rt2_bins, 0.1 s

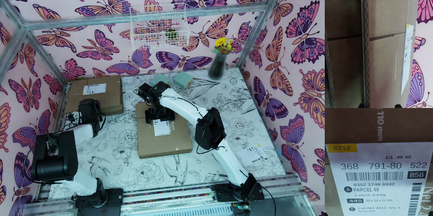R 330 28 88, -2 0 -100, 8 -100 0, 94. L 431 378 96, 79 28 -54, 54 7 84, 29. Camera -82 12 876, 53 0 -85, -4 -100 -3

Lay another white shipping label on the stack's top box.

0 127 129 129 130 128 128 0 125 127 128 128 127 128 175
